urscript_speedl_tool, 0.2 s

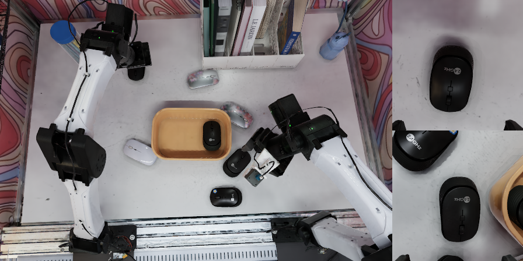R 166 725 88, -39 91 -13, -70 -20 69, 72. L -201 728 391, -4 94 35, 99 -2 16, 83. Camera 834, 0 97 22, 100 0 0

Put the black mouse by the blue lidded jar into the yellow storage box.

speedl(in_tool([0.000, 0.000, 0.000, 0.00, 0.00, 0.00]), a=5) # right
rq_move(58) # right
speedl(in_tool([-0.003, -0.002, 0.003, -0.01, 0.02, -0.01]), a=5) # left
rq_move(21) # left
